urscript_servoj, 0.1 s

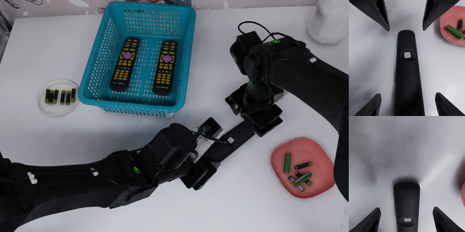R joints 22 117 90 -63 1 73, 355 -164 54, -1 0 -100, -78 -62 1, 71. L joints -53 101 48 13 -1 -2, 268 -55 59, 46 -59 -66, -79 -62 0, 71. Camera 10 -15 724, 47 4 -88, 3 -100 -3
servoj([0.3846, 2.0454, 1.5697, -1.0936, 0.0146, 1.2706]) # right
rq_move(46) # right
servoj([-0.9241, 1.7699, 0.8349, 0.2255, -0.0228, -0.0273]) # left
rq_move(47) # left

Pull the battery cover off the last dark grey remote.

servoj([0.3851, 2.0620, 1.5219, -1.0265, 0.0160, 1.2714]) # right
rq_move(44) # right
servoj([-0.9354, 1.8246, 0.8323, 0.2767, -0.0445, -0.0467]) # left
rq_move(45) # left
